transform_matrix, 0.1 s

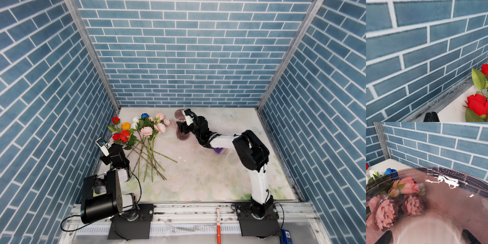R 481 58 162, 78 58 -24, 60 -80 0, 69. L 288 493 156, 60 78 -17, 80 -61 1, 0. Camera -145 73 876, 65 -2 -76, -1 -100 1
right matrix: 0.196 0.596 0.779 0.481 0.146 -0.803 0.577 0.058 0.970 0.001 -0.244 0.162; gripper: 0.069
left matrix: 0.097 0.796 0.598 0.288 0.138 -0.606 0.784 0.493 0.986 0.006 -0.168 0.156; gripper: 0.000

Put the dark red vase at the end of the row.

right matrix: 0.201 0.589 0.783 0.498 0.146 -0.808 0.571 0.049 0.969 0.000 -0.249 0.211; gripper: 0.028
left matrix: 0.096 0.796 0.598 0.288 0.138 -0.606 0.784 0.493 0.986 0.007 -0.167 0.156
